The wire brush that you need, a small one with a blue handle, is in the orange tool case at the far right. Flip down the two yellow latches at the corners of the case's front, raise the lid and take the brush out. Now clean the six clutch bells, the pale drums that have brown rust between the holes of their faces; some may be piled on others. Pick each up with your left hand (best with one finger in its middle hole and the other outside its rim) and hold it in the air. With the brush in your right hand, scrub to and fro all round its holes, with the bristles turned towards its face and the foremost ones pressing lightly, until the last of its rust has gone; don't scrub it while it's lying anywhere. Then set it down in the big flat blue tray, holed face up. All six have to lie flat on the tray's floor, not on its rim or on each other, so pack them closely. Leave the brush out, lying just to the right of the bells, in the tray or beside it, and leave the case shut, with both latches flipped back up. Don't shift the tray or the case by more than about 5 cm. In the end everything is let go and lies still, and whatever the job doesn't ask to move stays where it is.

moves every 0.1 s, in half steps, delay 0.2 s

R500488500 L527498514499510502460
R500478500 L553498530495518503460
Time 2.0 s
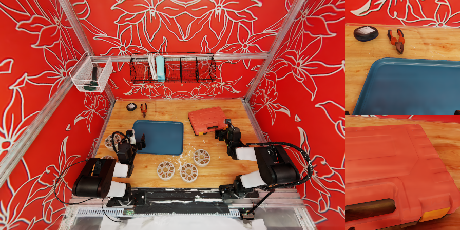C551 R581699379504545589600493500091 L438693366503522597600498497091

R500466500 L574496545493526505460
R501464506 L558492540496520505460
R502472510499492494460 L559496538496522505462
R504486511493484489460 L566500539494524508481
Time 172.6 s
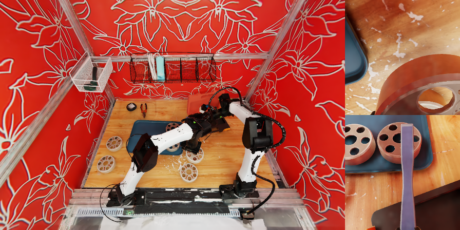C551 R544686386426566510513500599012 L519697336497600500591502460042

R435494447 L435464522507510485490
R437498453 L434464521507510485490
R442500460503506497490 L431464521509510486490
R444502461503508497490 L431466521509512486490
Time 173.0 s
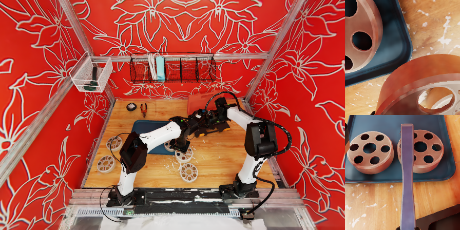C551 R536686375425566507510501600012 L504698338496600498590503457042

R442502463503508497490 L428470521507512488490
R442500463504508498490 L428472521507512488490
R442500463504508498490 L425474521507512488490
R442498463503510500490 L427474520508512491490
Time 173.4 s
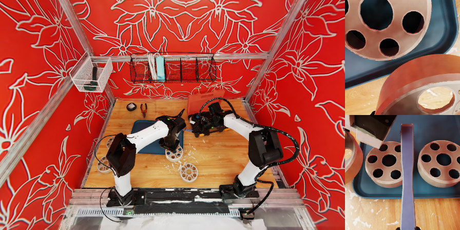C551 R525686363425566506509502600012 L488697340497600498589502454042

R436496458502506501490 L427476523508512491490
R454492475503506503490 L457476521509510489490
R457494483504508501490 L457478527508510491490
R456498482504510501490 L450480532506512492490
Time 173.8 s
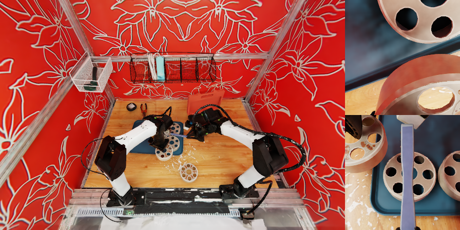C551 R516686353426567505508502600012 L474697342496600499587502451042

R449498471506510499490 L442482535506512492490
R455496479504508501490 L453482529506508492490
R464494491506510502490 L478480533506510492490
R467494499506512502490 L494480539508510491490
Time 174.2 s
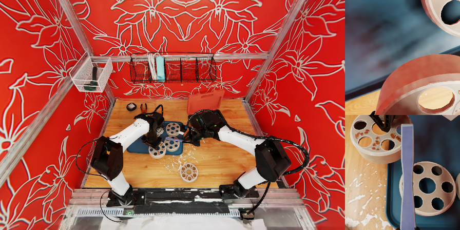C551 R510686346426567504508503600012 L464698346496600498586503449042

R468496495507510501490 L500480547508510491490
R469494493507508501490 L501480552508506491490
R475492502506508502490 L506482549506504492490
R479494506506508502490 L507484542506504492490
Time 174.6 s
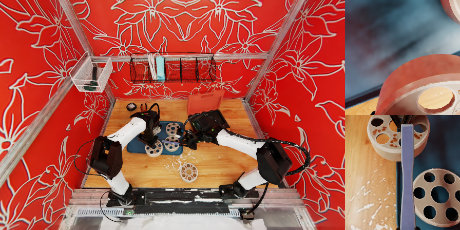C551 R506686343426567505510503600012 L461698349496600499584503446042

R479494506506508502490 L508484538505502494490
R479494503506506502490 L506484536505502494490
R480494502506506502490 L505482538505502494490
R481494505507506504490 L504482537505500494490
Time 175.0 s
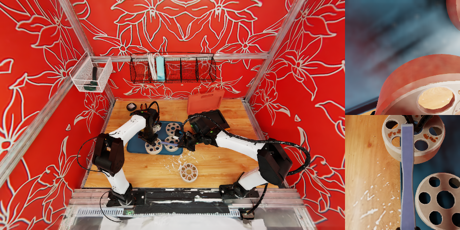C551 R504686341426568506511503599012 L461698353496600499583503444042

R484494507507506504490 L504482529505500494490
R488494511509506502490 L505482522505500494490
R490492515509506502490 L507482516504500493490
R490492515507506504490 L507482516504498493490
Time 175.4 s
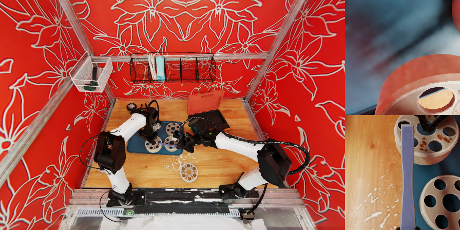C551 R503687340427568506511503599012 L460698356496600499582503443042

R489492514507504504490 L507482516504498493490
R490492512507504504490 L509482518504498493490
R491494511506504502490 L510484513504498493490
R495496509 L509490508
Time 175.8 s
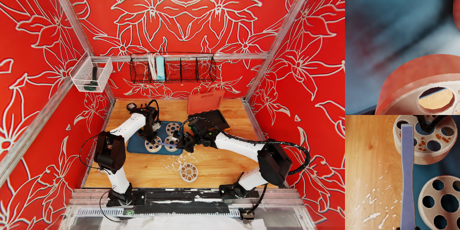C551 R502686340426567508512502599012 L460698356497600500582503443042

R498498506 L506496499
L504498498
hold
hold
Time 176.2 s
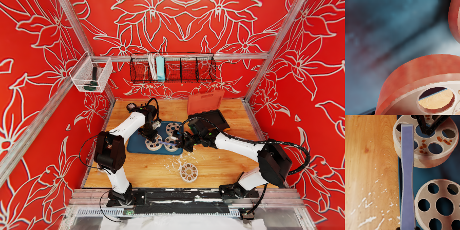C551 R501686341426566510513500599012 L461696358499600501583501444042

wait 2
R504512524499498494490
R507524548499496492490
R511536571499496486490
R516540581496498483490
